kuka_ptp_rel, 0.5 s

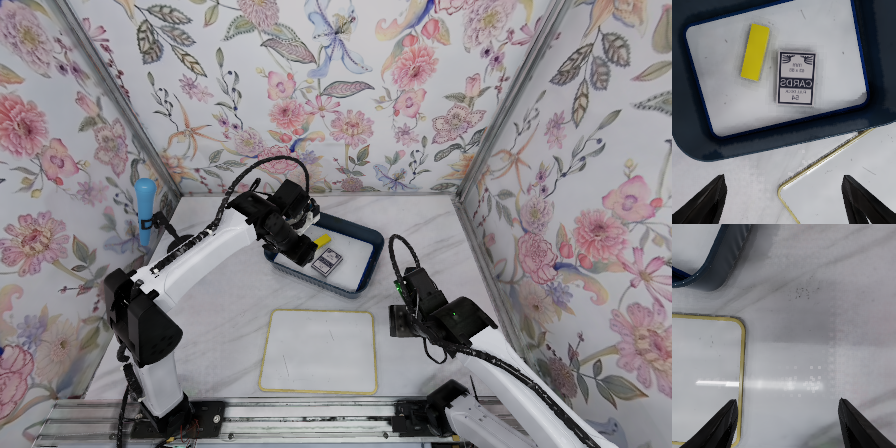R joints 28 53 46 -62 10 24, 188 -238 132, 39 1 -92, 3 -100 0, 70. L joints -37 111 108 -67 1 0, 355 38 184, 27 -20 -94, -60 -80 0, 82. Camera -62 -58 794, 64 -1 -77, -1 -100 0

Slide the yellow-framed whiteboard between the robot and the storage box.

R: PTP_REL {A1 -0.13, A2 -0.06, A3 -0.06, A4 0.10, A5 -0.05, A6 -0.09}
R: GRIP(69.9)
